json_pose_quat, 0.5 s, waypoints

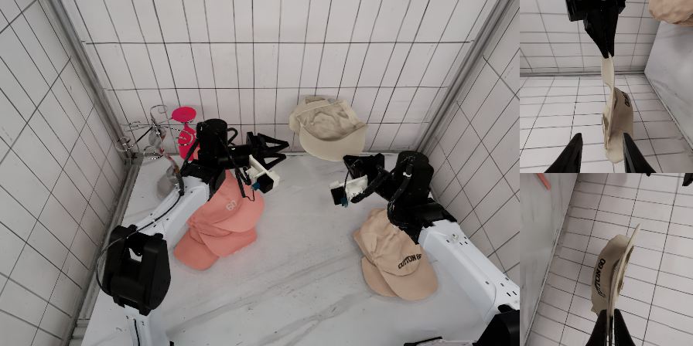R 431 -171 316, 84 48 -24, 12 27 96, 6. L 447 2 338, 26 -96 -10, -5 9 -99, 35. Camera -96 61 903, 64 0 -77, -1 -100 0
{"right": {"position": [0.431, -0.171, 0.316], "rotation": [0.353, 0.335, 0.713, 0.505], "gripper": 0.006}, "left": {"position": [0.447, 0.002, 0.338], "rotation": [0.078, -0.105, 0.734, -0.666], "gripper": 0.035}}

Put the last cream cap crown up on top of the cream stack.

{"right": {"rotation": [0.354, 0.336, 0.713, 0.504], "gripper": 0.000}, "left": {"position": [0.463, -0.050, 0.317], "rotation": [0.085, -0.107, 0.756, -0.641], "gripper": 0.036}}
